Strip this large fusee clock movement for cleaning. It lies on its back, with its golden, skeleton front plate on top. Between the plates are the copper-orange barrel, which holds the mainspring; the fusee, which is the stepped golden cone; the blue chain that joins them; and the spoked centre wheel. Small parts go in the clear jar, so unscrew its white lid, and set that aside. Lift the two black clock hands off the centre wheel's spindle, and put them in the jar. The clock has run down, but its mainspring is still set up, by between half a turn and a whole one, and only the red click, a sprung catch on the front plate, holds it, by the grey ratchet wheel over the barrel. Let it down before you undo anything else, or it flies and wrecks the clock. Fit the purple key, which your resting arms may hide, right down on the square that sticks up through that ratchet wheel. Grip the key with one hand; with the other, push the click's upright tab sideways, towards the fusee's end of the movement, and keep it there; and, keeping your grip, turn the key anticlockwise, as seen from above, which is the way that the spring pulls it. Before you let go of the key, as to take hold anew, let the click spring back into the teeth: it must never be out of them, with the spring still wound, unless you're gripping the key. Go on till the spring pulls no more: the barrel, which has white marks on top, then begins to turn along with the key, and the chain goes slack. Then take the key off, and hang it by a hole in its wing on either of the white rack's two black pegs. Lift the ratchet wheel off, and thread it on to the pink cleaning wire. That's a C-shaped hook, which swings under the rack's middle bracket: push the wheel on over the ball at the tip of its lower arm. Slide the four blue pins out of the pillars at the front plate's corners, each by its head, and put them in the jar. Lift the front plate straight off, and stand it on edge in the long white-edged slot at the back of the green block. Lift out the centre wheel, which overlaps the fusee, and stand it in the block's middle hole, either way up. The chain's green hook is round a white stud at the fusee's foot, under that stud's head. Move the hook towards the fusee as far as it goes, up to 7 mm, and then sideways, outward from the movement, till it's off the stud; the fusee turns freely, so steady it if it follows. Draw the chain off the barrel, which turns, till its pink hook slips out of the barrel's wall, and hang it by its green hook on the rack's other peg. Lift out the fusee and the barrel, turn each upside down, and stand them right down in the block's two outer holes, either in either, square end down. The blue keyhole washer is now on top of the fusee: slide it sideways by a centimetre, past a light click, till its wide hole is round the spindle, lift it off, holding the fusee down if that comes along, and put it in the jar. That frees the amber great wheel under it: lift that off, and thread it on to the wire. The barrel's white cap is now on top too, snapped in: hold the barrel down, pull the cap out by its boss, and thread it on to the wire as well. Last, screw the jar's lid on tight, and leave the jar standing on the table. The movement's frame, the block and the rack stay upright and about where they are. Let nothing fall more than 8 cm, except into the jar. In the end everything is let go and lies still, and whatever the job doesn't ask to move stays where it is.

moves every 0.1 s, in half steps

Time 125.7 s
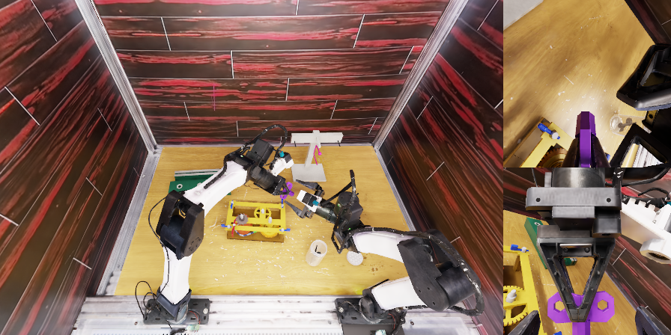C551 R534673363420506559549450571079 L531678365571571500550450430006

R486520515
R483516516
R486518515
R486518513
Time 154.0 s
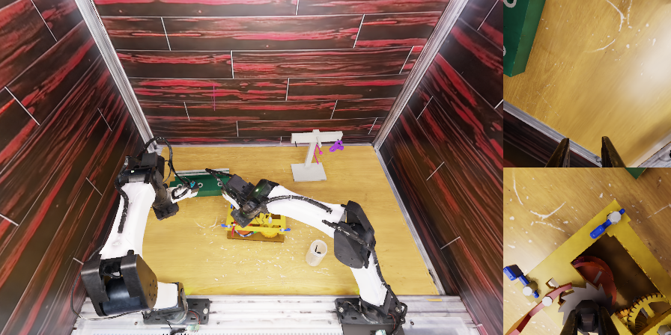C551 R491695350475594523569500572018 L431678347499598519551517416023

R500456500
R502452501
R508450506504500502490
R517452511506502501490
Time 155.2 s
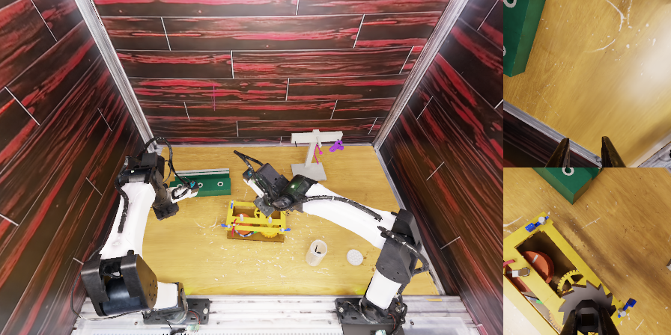C551 R511678359475583550570480569018 L431678347499598519551517416023

R558478557542498501490
R557474560546496503490
R551480553540496500490
R557480556542498501490
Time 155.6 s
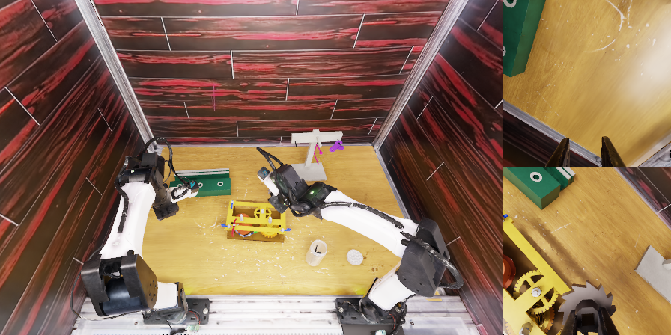C551 R522676365474573563569469565018 L431678347499598519551517416023

R558480559546496501490
R553486550542496501490
R556482553544496502490
R554478557547496504490
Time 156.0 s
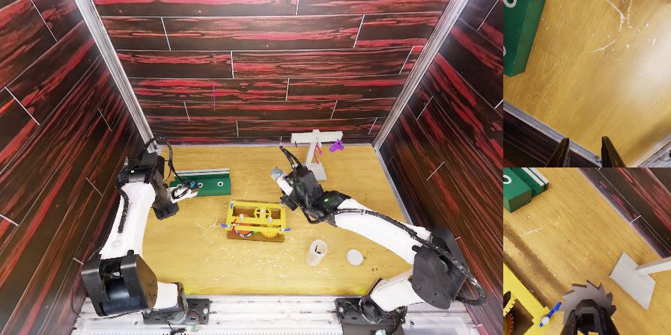C551 R532676371474561575569457558018 L431678347499598519551517416023

R546480551543496504490
R549484550546494503490
R548482551547490504490
R544482545543490504490
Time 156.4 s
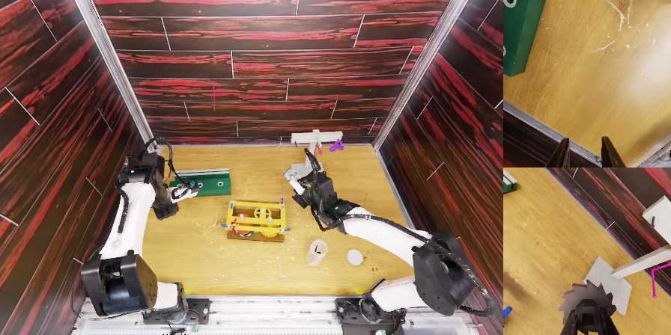C551 R544678378476547585570448549018 L431678347499598519551517416023

R546480546546490503490
R543478547551488506490
R540486541546488503490
R544498541546490503490
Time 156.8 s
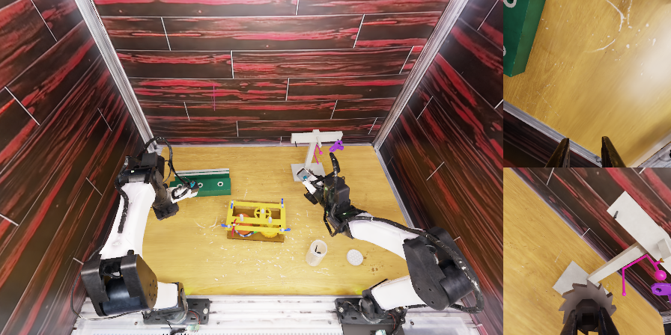C551 R554679384476530592571440538018 L431678347499598519551517416023

R537500537545488500490
R538500535544488502490
R522492523536488500490
R514484516533488501490
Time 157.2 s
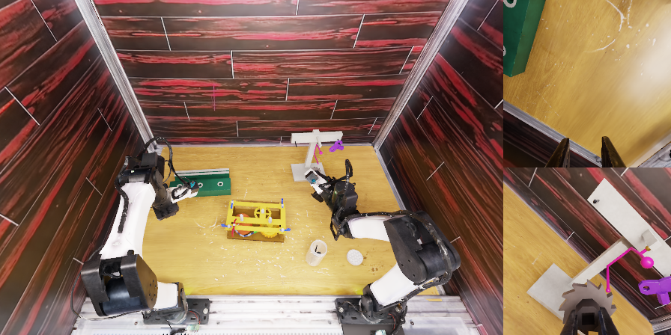C551 R562681390475516596571435529018 L431678347499598519551517416023

R510484512531488500490
R514498512525490499490
R518510509519492498490
R513508505516492499490
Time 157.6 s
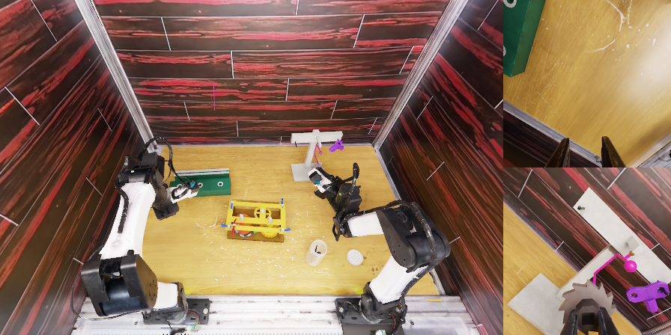C551 R565680393473506596571433523018 L431678347499598519551517416023

R510506503514492498490
R509512500513494497490
R509516500510494498490
R511520501510494498490
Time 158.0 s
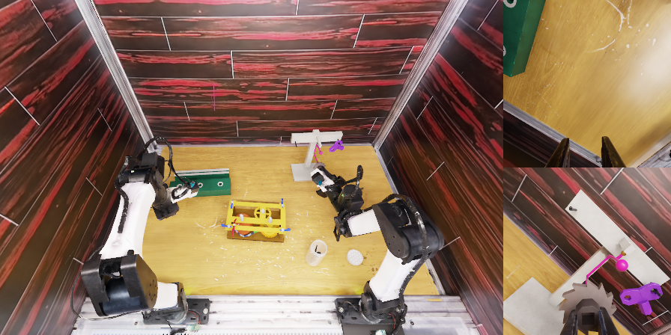C551 R567680394473500596571432520018 L431678347499598519551517416023

R508518497508494497490
R503514495505494498490
R498510495504494497490
R496514494
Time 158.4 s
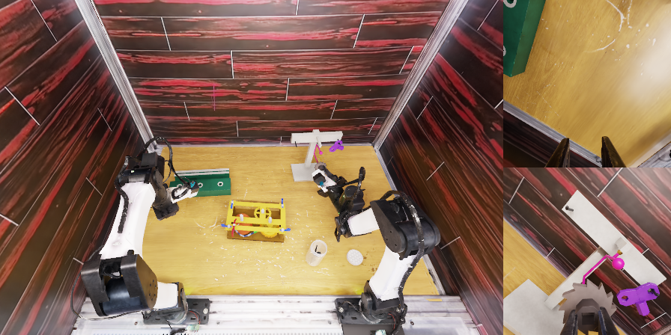C551 R568680394472497596571432518018 L431678347499598519551517416023

R498518495
R498520495
R500520496
R502514496
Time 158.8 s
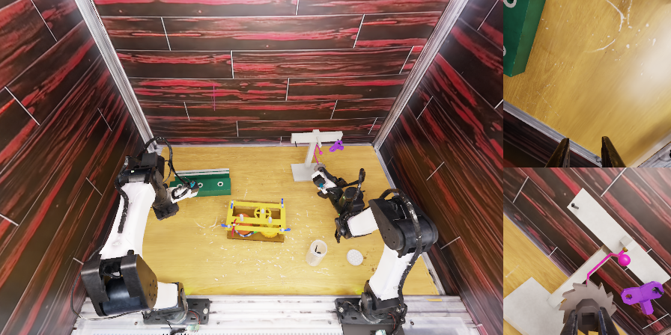C551 R568682394470497595570431520018 L431678347499598519551517416023

R501504498
hold
hold
hold
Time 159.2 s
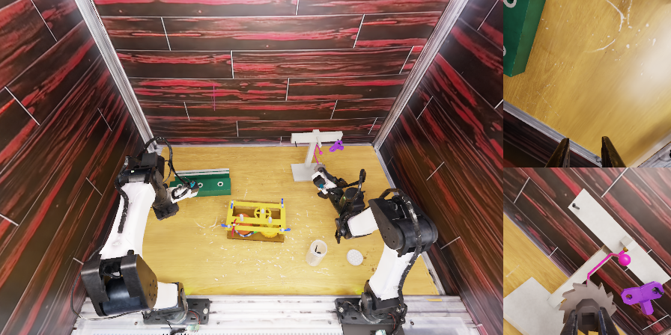C551 R568682394470497595570431520018 L431678347499598519551517416023

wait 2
R501504503
R503504504
R503506508
R505504512
R504502518
